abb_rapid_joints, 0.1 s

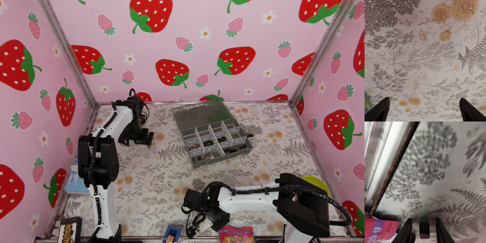R joints 70 101 54 -47 6 -55, 111 -61 17, 7 -9 -99, 83 56 1, 34. L joints -7 121 103 -73 -1 0, 402 256 102, 0 0 -100, -12 -99 0, 96. Camera -124 46 900, 64 1 -77, 0 -100 -2
T_ROB_R: MoveAbsJ [69.6,101.1,54.3,-46.7,6.0,-54.8], vmax, fine, tool0;
T_ROB_R: g_MoveTo 33.7;
T_ROB_L: MoveAbsJ [-7.4,120.9,103.2,-72.6,-0.7,-0.2], vmax, fine, tool0;
T_ROB_L: g_MoveTo 95.6;

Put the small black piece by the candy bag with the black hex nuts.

T_ROB_R: MoveAbsJ [69.7,100.8,54.3,-46.2,5.7,-54.7], vmax, fine, tool0;
T_ROB_R: g_MoveTo 34.5;
